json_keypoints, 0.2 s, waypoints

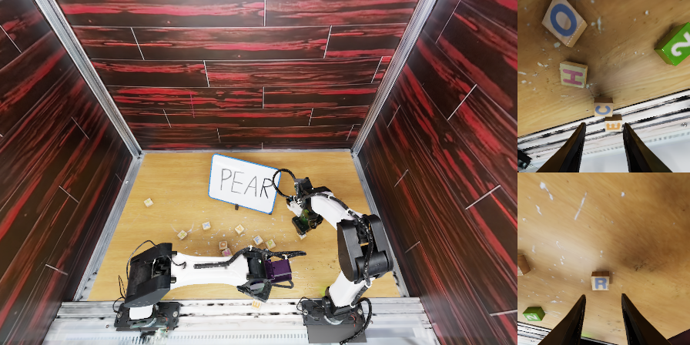R 279 -242 54, 1 0 -100, 52 -86 1, 46. L 63 -48 54, 0 0 -100, -38 -93 0, 46. Camera -102 -57 908, 61 -1 -79, -1 -100 0
{"right": {"points": [278.6, -241.5, 173.6, 262.0, -213.7, 53.4, 296.4, -270.6, 53.8]}, "left": {"points": [63.0, -48.8, 173.6, 50.4, -79.0, 53.5, 75.2, -17.9, 53.7]}}

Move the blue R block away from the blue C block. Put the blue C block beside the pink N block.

{"right": {"points": [277.4, -241.6, 173.8, 259.7, -214.4, 53.8, 293.5, -270.2, 53.9]}, "left": {"points": [63.0, -47.7, 173.6, 50.4, -76.7, 53.3, 75.1, -16.1, 53.9]}}
